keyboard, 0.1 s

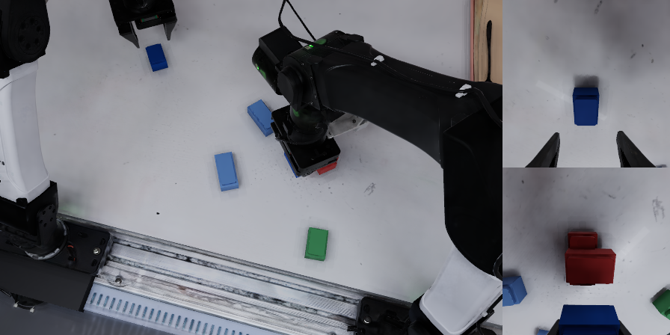R 72 649 309, -1 100 0, 40 1 -91, 47. L -195 651 565, -1 100 -1, 95 1 33, 52. Camera 720, -1 91 41, 100 1 0

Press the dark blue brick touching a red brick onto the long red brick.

R> d1 f3 x14 L> x1
